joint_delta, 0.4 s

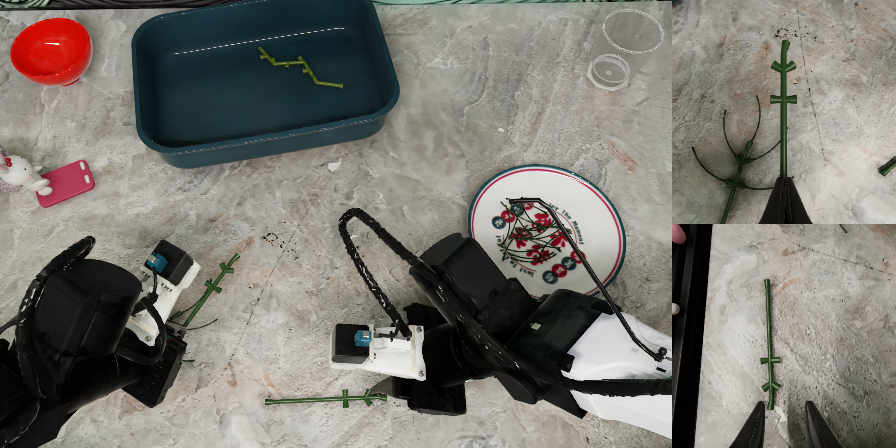R joints 44 81 36 -19 -26 -40, 157 -47 57, -1 59 -81, 100 1 0, 30. L joints -32 50 23 -29 -2 -2, 196 181 73, 47 -28 -83, -51 -86 0, 4. Camera 6 -7 716, 45 2 -89, 1 -100 -1

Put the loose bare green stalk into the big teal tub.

R530500482558477524500 L500500500500500500496
